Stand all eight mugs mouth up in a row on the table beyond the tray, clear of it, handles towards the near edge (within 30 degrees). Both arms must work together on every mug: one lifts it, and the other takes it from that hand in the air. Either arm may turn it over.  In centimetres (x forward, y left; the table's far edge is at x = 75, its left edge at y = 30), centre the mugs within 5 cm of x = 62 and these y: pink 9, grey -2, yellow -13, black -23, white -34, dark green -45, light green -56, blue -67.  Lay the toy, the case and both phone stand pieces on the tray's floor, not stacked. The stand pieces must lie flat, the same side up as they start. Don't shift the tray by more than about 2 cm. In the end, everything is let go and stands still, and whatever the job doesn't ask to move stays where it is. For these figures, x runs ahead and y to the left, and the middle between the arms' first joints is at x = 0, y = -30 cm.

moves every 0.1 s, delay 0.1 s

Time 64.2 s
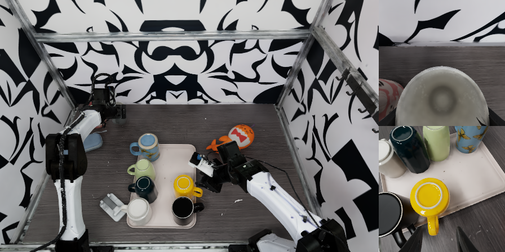C551 R511686340439576521533501594044 L412701438501573569600500499081

R513520482494498491500 L496495500505499500490
R512519483494498492500 L496496498504499500490
R512518484493499493500 L497499495
R511518484493499493500 L496501493
R511518484493499494500 L497504491
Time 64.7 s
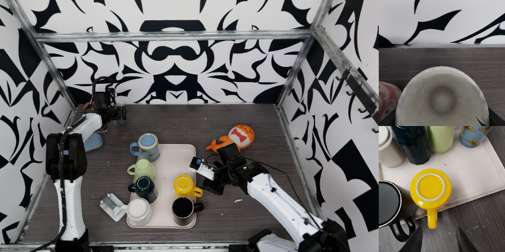C551 R512687339442579521530496595044 L411701439501569573600500499081

R510517484492500494500 L497504491
R509516485492500495500 L497504491
R509515485492501496500 L497504492
R508514486492501496500 L497504491497499500490
R508514486492501496500 L497504491497499500490
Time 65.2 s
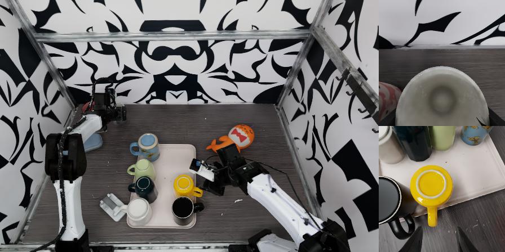C551 R513689338443580520528496596044 L411701439501568574600500499081

R507512488492501497500 L497504491497499500490
R505509491494501498500 L497504492497499500490
R503505495496501499500 L497504492497499500490
R501503498 L497504494497500500490
L498504495497500500490
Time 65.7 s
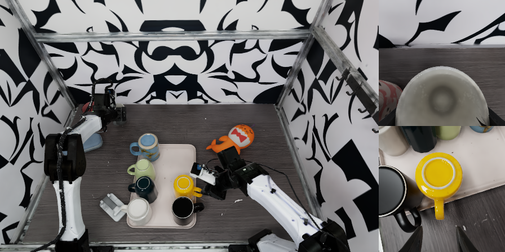C551 R515692335446583516528501596044 L411701438500568574600501499081

L498504496
L499504496
L499504497
L499504498
L500504498
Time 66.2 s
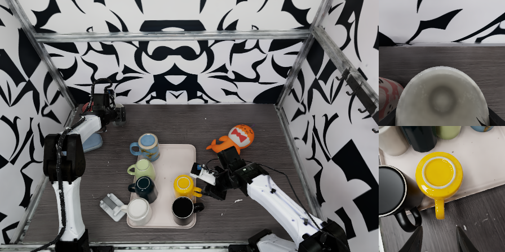C551 R515692335446583515529501596044 L411701438500568573600501499081

L500503498
L500503499
L500503499
L500503499
L500503499
L500503499
L500503499
L500503499
L500503499
R498505501 L500503499499500500514
R497511501 L500503499499500500514
R494521502 L500491495499500500512
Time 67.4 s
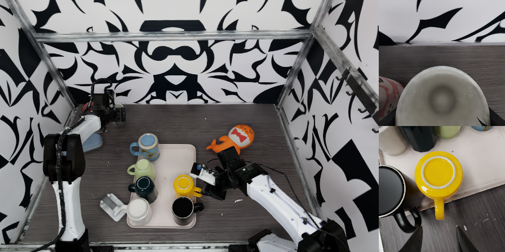C551 R515693335446583515529502596044 L410703436500571571600501499093

R492527503 L502474495
R491525505 L504458493504500500500
R491519507503499501500 L504446492506500500500
R492512509505500501500 L505444493508500500500
R492508508505500501500 L505452495507501500500
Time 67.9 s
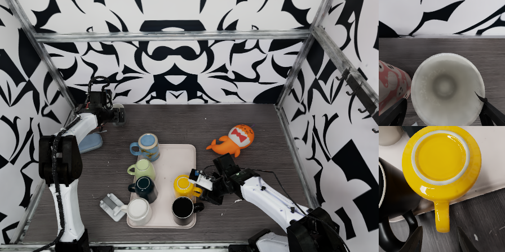C551 R513704335446583513529504596044 L409694431500572569600500500093

R495506506504500501500 L505467497505501500500
R496506507503500500500 L505477498503501500500
R498505506 L505479500504501500500
R498505505 L505474502505501500500
R498504503 L505468504507501500500
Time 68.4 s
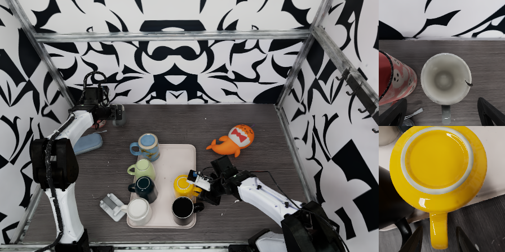C551 R512707336445583514528503596044 L409690428500574567600500500093

R498504503 L505466505508501500500
R499504502 L505464506509501500500
R499505502 L505463507510501500500
R499504502 L505466508509501500500
R499502503 L505469509509501500500
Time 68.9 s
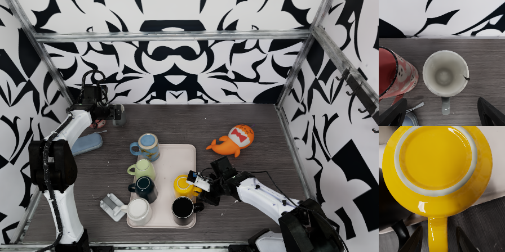C551 R511709336445582514528503596044 L409687426500575566600500500093

R500501503 L505473510509501500500
R500500502 L505474510509501500500
R500500502 L505474510509501500500
L505474510509501500500
R501500502 L504475510509501500500
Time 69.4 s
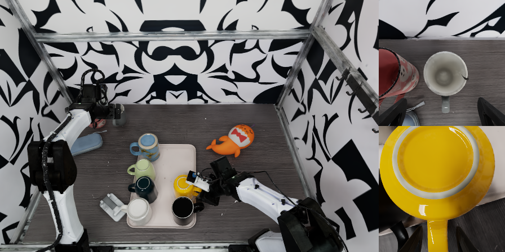C551 R511709336445582514528502596044 L409685426500574567600500500093

R501500502 L503480510508500500500
L502487508505500500500
L502496505
L502502502
L501505500
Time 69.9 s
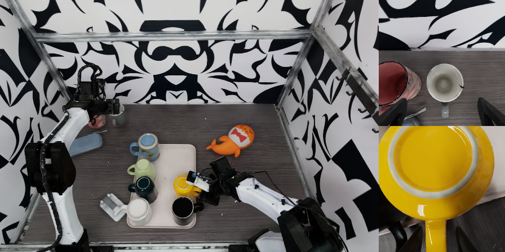C551 R511709336446583515528501596044 L409678428500569573600500500093

L501506500
L501506499
L501506499
L501506499
L500506499
L499506500
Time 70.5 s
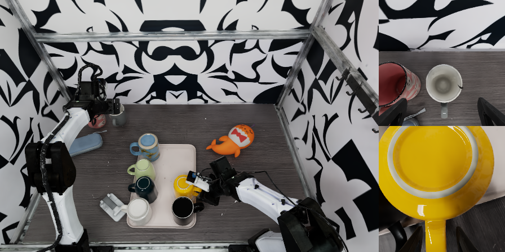C551 R511709336446583515528501596044 L410678429500569573600500500093

L499506499
L499506499
R500499500500500500460 L502504497500500497500
R500499500500500500460 L505503494500500494500
R500499500500500500477 L511501488502500489500
R500499500500500500487 L516495484503500485500
R499490503500500500487 L519484482506500481500
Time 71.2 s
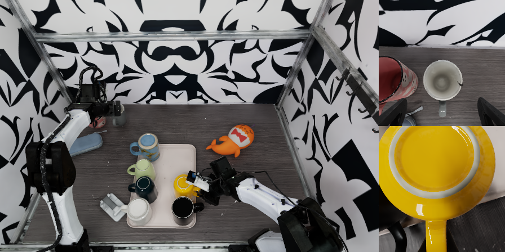C551 R511709336446583515528501596014 L411684425503571570600495501093

R498480506500500500487 L521472485509500480500
R498468509 L522470485510500479500
R496458512 L522473485510500479500
R493451515502500504490 L523477485509501478500
R492448515502501506490 L524479485508501478500
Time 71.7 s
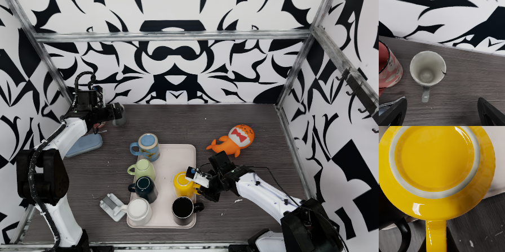C551 R511701338449585513529503596014 L417679419516564575596473503093

R489451517500505512490 L524478485508502478500
R486454519497509517490 L524477484508502478500
R483459519495512522490 L524476483508502478500
R478460520494513526490 L524476483508502478500
R475460522494513528490 L524476483508502478500
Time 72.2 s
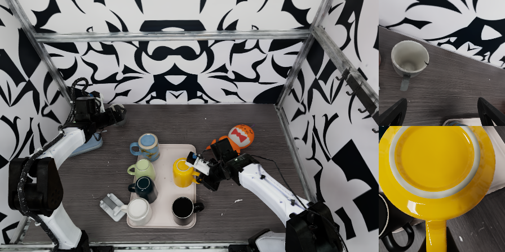C551 R510691344443581516541511590014 L424676412528554579587450503093

R472457526495514530490 L523476483508503479500
R471454529496514531490 L523476483508503479500
R470451531497513531490 L522476483508503479500
R470450531498512532490 L523476482508503478500
R471450532498512532490 L523476481508504478500
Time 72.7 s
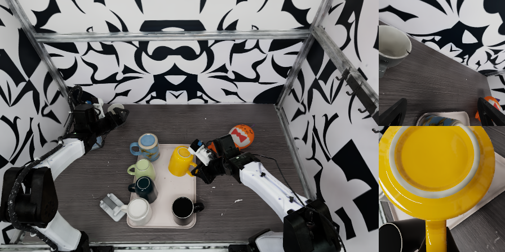C551 R504685350430569520556535576014 L430673406539542582573431501093

R472448532498512532490 L522475481508504478500
R474448531498511532490 L522474481508504479500
R475449530498511531490 L522474481508504479500
R476450530499510531490 L522474480508504479500
R476451529499510531490 L521475480508504479500
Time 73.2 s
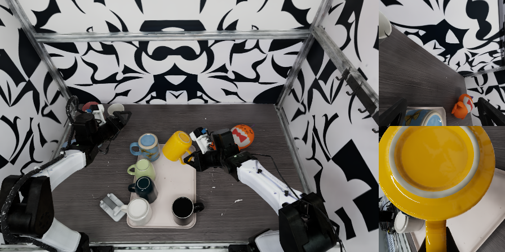C551 R497677359419552528557559556014 L438669400549528583554416497093

R476451528499509530490 L520475480508504479500
R475450528499509530490 L520475480508505479500
R473447527500508530490 L520474479508505479500
R471446526501508530490 L521474478507505479500
R472445527502509530490 L522474478507505479500
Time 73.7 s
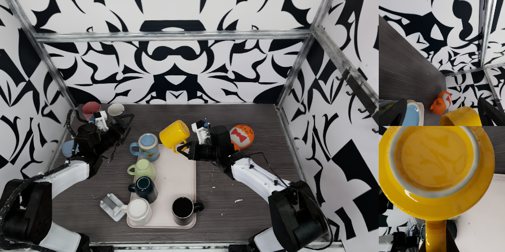C551 R489674367413537534547582533014 L445666393555513582532406493093

R472443529502510530490 L522473479508505479500
R474441530504510529490 L520475480507504480500
R481441526508508525490 L512478485506502484500
R484436525511508524490 L510481488506501486500
R485433524514507523490 L508484490505501488500
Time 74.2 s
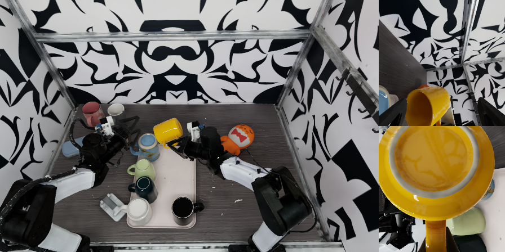C551 R481674373412527539533594510014 L453661387561497579511401488093

R485433523515507522490 L509488490504501489500
R486436520516506520490 L508493491503501491500
R490439517516505518490 L505497493502501493500
R492440516517504517490 L505500495501501494500
R492439515517504517490 L505501495501501494500
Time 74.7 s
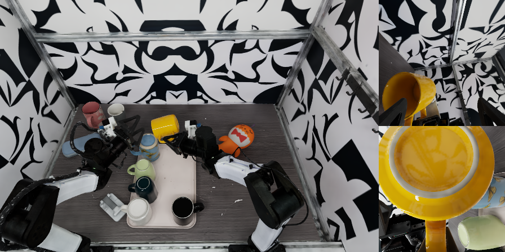C551 R477672377412520543523597502014 L457656385561488578500401484093

R491440515517504517490 L507502494500501494500
R491440514518504516490 L507503494500501495500
R493441512519504515490 L504503496500500496500
R496441510520503513490 L501503497
R499441509521503512490 L499505498
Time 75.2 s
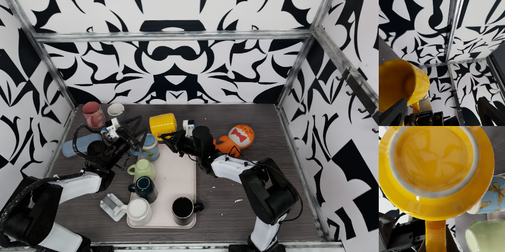C551 R474671379412517545517598498014 L459655383561484578494401484093

R499442509521502511490 L498505498
R499442508521502511490 L499506498
R499443508521502511490 L499506498
R500446507520501510490 L500505498
R501455504518501509490 L500503499
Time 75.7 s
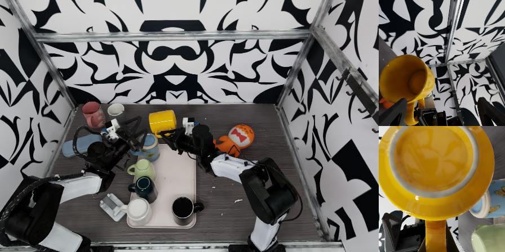C551 R473665381413511547514599503014 L459657383561484578494401484093

R501465501515501507490
R502473500511501505490
R502479499508500504490
R502484499506500503490
R502488499504500502490
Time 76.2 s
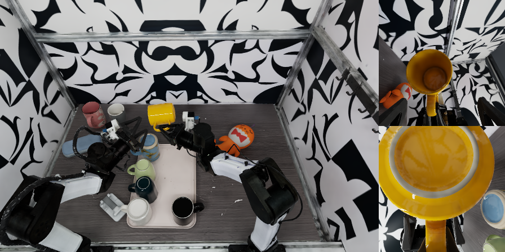C551 R473659381412502548509599513014 L459657383561483578494402484093

R501491498503500501490
R501494498
R501497499
hold
R500503500
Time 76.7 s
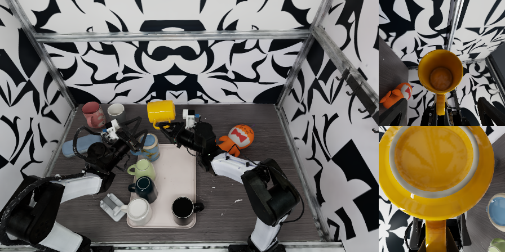C551 R473656381412499548508598517014 L459657383561483578494402484093

R499504500
R499504500
R500504500
R500504500
R500504500
R500503500
R500503500
R500503500 L509501502
R500503500 L518502504
R500503500 L527500511
R500503500 L528493519
R500503500 L517486519504498500500
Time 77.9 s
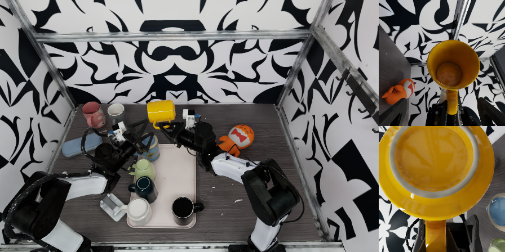C551 R473656381412499548508598517014 L467660384563486577494401488093

R500503500 L509485521504497500500
R500503500 L504488522503497501500
R500503500 L506489524502498501500
L505491521
L502492518
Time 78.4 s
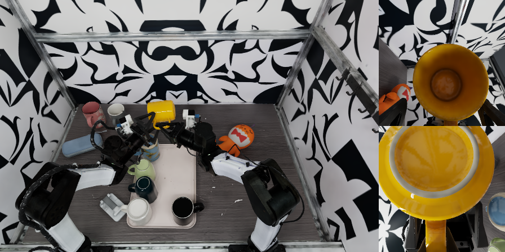C551 R473656381412499548508598516014 L471658391562484577493401485093

L500492516
L499493515
L500493514
L499494514
L497494515
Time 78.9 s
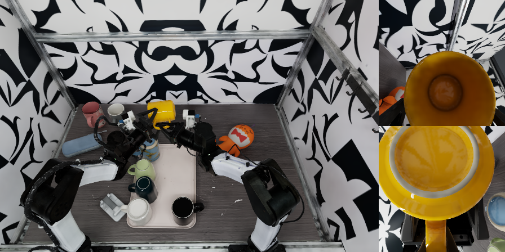C551 R473656381413500549508598516014 L473657394562484577493401485093

L497494512
L497494509
L498495507
L498495507
L498495507
L498495506
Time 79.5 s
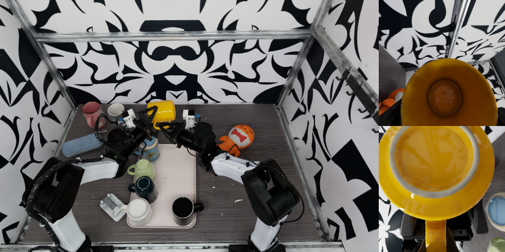C551 R474657381413500549508598516014 L472656396562484577493401485093

L498496505
L497496504
L499498501
hold
hold
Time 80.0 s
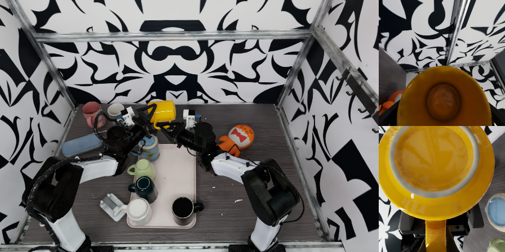C551 R474657381413500549508598516014 L471655398561484578494401485093

hold
hold
L501498500501500500471
L501498501501500500471
L501499501500500500482
L501499501500500500482
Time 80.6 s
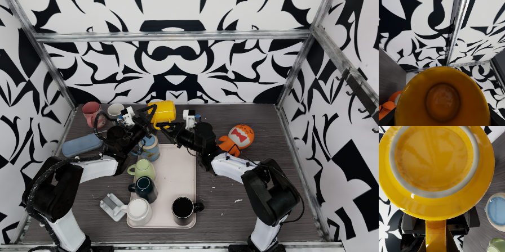C551 R474657381413500549508598516014 L471655398561484577494401484083

L501499501500500500482
hold
R500500500500500501531
R500500500500500500531
R500502500499500500524
R500508501496500499500 L499491498503500498490
R500507501496500499500 L499491498503500498490
R499507501496500499500 L499491498503500498490
R499507500496500499500 L500491498503500498490
R511507494496500499500 L489491504503500498490
R523508488496500499500 L478491510503500498490
